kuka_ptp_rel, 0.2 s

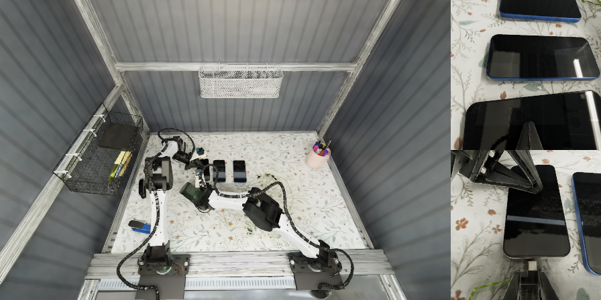R joints 64 148 113 -20 44 41, 363 175 15, 80 7 -60, 11 -99 4, 18. L joints 2 150 123 -69 51 92, 478 184 23, -5 -78 -63, -100 1 7, 0. Camera -117 54 894, 63 0 -77, -1 -100 -1

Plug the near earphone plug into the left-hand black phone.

R: PTP_REL {A1 0.01, A2 -0.05, A3 -0.01, A4 -0.05, A5 -0.03, A6 0.00}
R: GRIP(0.0)
L: PTP_REL {A1 -0.04, A2 -0.02, A3 -0.04, A4 0.07, A5 0.00, A6 -0.06}
